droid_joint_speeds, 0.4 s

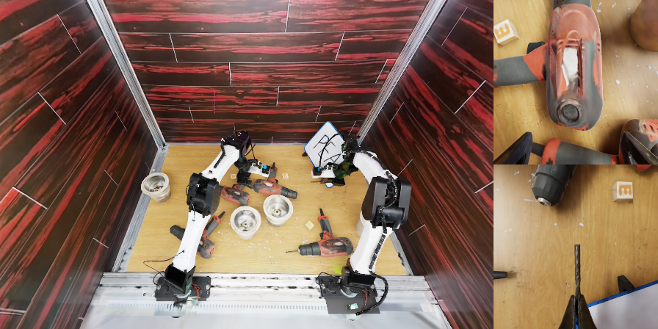R joints -8 115 94 -62 -25 -100, 410 -287 99, 14 41 -90, 99 3 17, 4. L joints -24 143 135 -75 27 84, 435 33 85, -7 -44 -90, -94 32 -8, 81. Camera -134 62 897, 63 0 -78, 0 -100 -1

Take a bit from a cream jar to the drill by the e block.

[0.00, 0.00, 0.00, 0.01, 0.00, 0.00, 1.00, -0.04, 0.03, -0.12, 0.22, 0.00, -0.05, 0.13]
